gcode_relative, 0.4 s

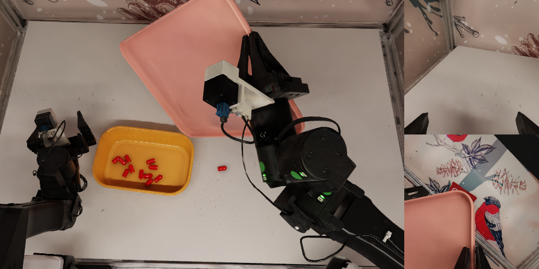R 313 -71 511, 94 23 27, -2 -72 69, 5. L 359 342 120, 93 31 -22, 32 -95 1, 88. Camera 5 -7 930, 37 1 -93, 2 -100 0

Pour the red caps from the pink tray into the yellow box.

T1 G91 G1 X68.3 Y-86.2 Z-20.7 A8.6 B14.1 C-5.1 S0.0
